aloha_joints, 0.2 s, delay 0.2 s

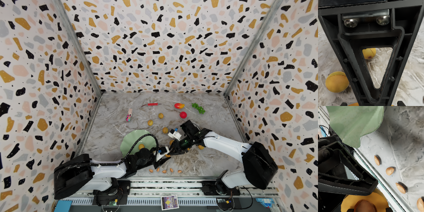R joints 39 84 48 -30 -50 32, 154 -19 119, -26 76 -60, 19 -57 -80, 28. L joints -62 70 14 36 2 7, 150 0 110, 40 -85 -34, -91 -39 -10, 45. Camera -137 54 876, 65 -1 -76, 0 -100 1
[-1.089, 1.225, 0.238, 0.627, 0.041, 0.117, 0.49, 0.677, 1.460, 0.845, -0.532, -0.875, 0.561, 0.30]

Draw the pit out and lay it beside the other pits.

[-1.085, 1.239, 0.234, 0.779, 0.058, 0.120, 0.47, 0.686, 1.461, 0.854, -0.524, -0.892, 0.562, 0.29]
